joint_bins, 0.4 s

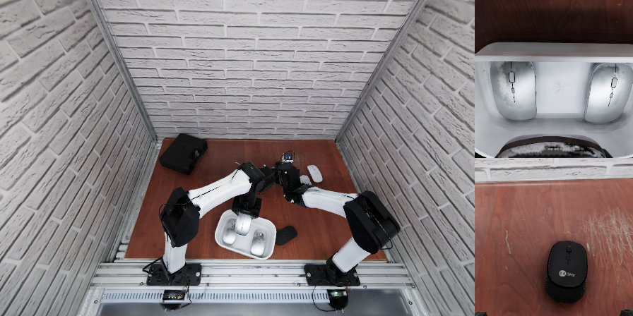R joints 31 96 49 14 29 17, 426 -152 130, 87 -6 -48, -6 -100 1, 84. L joints -52 108 96 -83 5 -36, 193 34 143, -13 3 -99, -28 -96 1, 56. Camera -111 83 882, 63 -2 -78, 0 -100 2

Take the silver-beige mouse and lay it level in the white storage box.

118 163 163 113 127 140 230 119 129 119 139 130 119 113
